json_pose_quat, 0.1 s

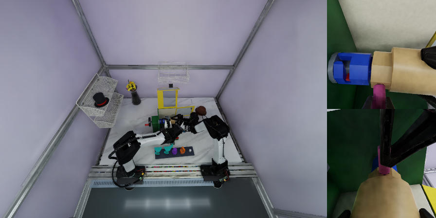R 358 -6 123, 9 100 -2, 15 1 99, 65. L 309 42 138, 85 10 -52, 12 -99 0, 12. Camera -126 80 892, 62 -2 -78, -2 -100 1
{"right": {"position": [0.358, -0.006, 0.123], "rotation": [0.018, -0.086, -0.709, -0.699], "gripper": 0.065}, "left": {"position": [0.309, 0.042, 0.138], "rotation": [0.029, -0.871, -0.052, -0.488], "gripper": 0.012}}

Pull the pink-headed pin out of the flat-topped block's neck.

{"right": {"position": [0.361, -0.005, 0.122], "rotation": [0.010, -0.110, -0.713, -0.693], "gripper": 0.052}, "left": {"position": [0.311, 0.042, 0.136], "rotation": [0.027, -0.880, -0.032, -0.474], "gripper": 0.000}}
